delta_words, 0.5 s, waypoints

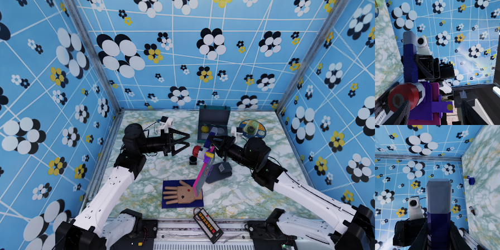R 98 574 395, -79 10 61, 11 99 -3, 25. L -6 521 355, 99 0 14, 1 -99 -12, 65. Camera 883, 0 77 64, 100 0 0

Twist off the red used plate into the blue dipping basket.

R right 3 up 49 near 7 tipaway 8 ccw 1 tipleft 6 close 25 L open 1
